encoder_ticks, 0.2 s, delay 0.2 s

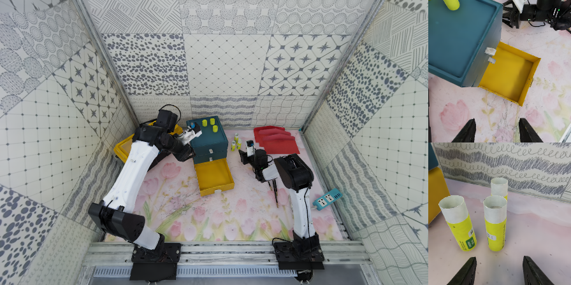R joints 16 133 61 56 -6 -2, 535 -128 37, 88 36 -29, 38 -93 -1, 46. L joints -17 88 102 -75 18 32, 328 160 305, 34 -44 -83, -79 -62 1, 42. Camera -110 63 901, 63 -1 -77, -1 -100 0
2233,3556,2737,2683,1982,2028,46,1858,3051,3208,1199,2253,2407,42

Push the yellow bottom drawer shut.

2235,3551,2736,2682,1985,2022,46,1852,3034,3212,1187,2255,2402,42
